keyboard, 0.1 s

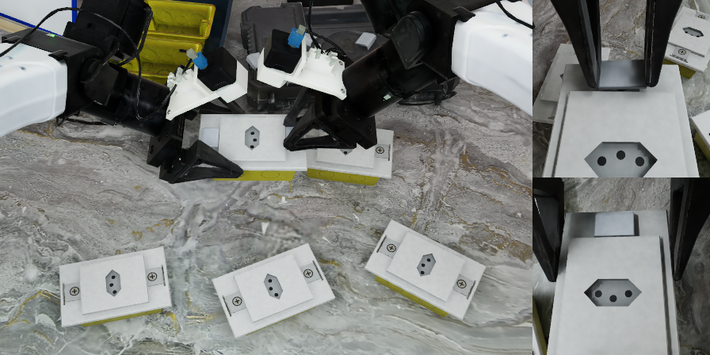R 37 576 429, -70 71 -3, 3 7 100, 26. L -35 596 430, 84 53 -2, -3 1 -100, 77. Camera 746, 1 84 54, 100 -1 0

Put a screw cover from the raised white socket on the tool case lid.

R> r1 x26 L> x41
